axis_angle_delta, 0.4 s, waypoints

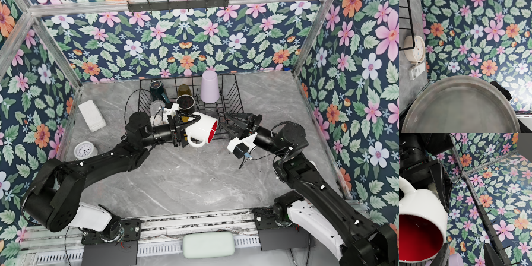R 228 -111 323, 53 84 12, 26 -30 92, 37. L 261 -21 257, 19 -98 -2, 2 -2 100, 86. Camera -162 -8 885, 53 -3 -85, -8 -100 -2

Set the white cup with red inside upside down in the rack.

right position: 2.8 -3.9 -4.0; rotation: 0.12 0.94 -0.31 30.5; gripper: 3.6
left position: 10.0 -2.4 -4.2; rotation: 0.83 -0.34 0.44 30.6; gripper: 4.4
